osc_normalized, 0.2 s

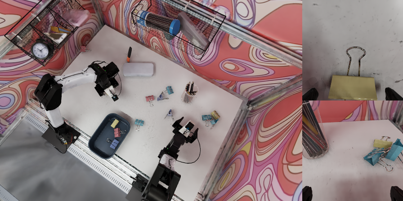R 408 -309 72, 93 -12 -34, -13 -99 1, 94. L 345 217 26, -2 -1 -100, -93 38 1, 79. Camera 156 -215 1037, 26 16 -95, 53 -85 0

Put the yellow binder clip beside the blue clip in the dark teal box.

[0.000, 0.000, 0.000, 0.000, 0.000, 0.000, -1.00, 0.001, 0.001, 0.003, 0.000, 0.000, 0.000, -0.70]
